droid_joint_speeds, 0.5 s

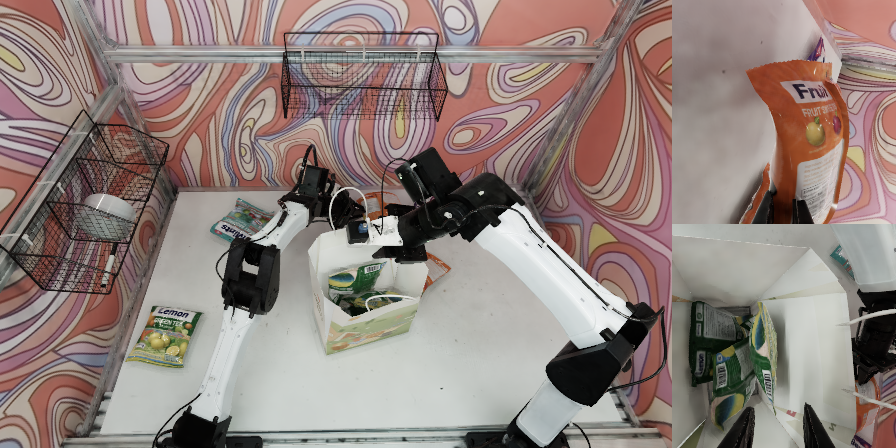R joints 38 98 111 -72 -15 -61, 295 -24 304, 24 52 -82, 93 12 35, 27. L joints -19 154 135 -24 43 -62, 576 -25 86, 27 -83 -49, 23 -44 87, 10. Camera -124 60 880, 64 -1 -77, -2 -100 0

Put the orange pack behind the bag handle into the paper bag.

[0.00, 0.00, 0.00, 0.00, 0.00, 0.00, 0.70, 0.00, -0.03, -0.01, 0.01, 0.00, 0.00, 0.93]
